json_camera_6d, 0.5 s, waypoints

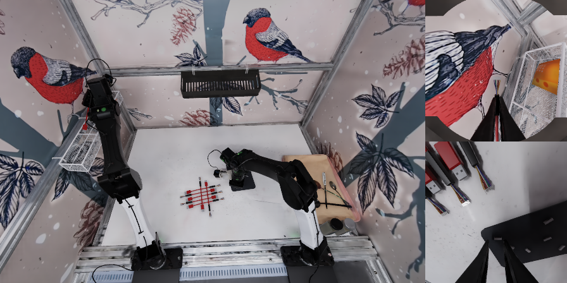R 119 222 932, 0 62 78, 23 -76 61, 25. L -515 -180 766, -77 -29 57, 53 22 82, 7. Camera 891, -1 -64 -77
{"right": {"position": [0.119, 0.222, 0.932], "rotation": [-0.972, -0.183, 0.147, 0.235, -0.759, 0.607], "gripper": 0.025}, "left": {"position": [-0.515, -0.180, 0.766], "rotation": [0.363, -0.931, 0.022, 0.526, 0.224, 0.821], "gripper": 0.007}}

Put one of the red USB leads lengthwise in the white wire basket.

{"right": {"position": [0.119, 0.222, 0.932], "rotation": [-0.972, -0.183, 0.147, 0.235, -0.759, 0.607], "gripper": 0.026}, "left": {"position": [-0.508, -0.123, 0.776], "rotation": [0.266, -0.964, 0.014, 0.776, 0.223, 0.590], "gripper": 0.000}}
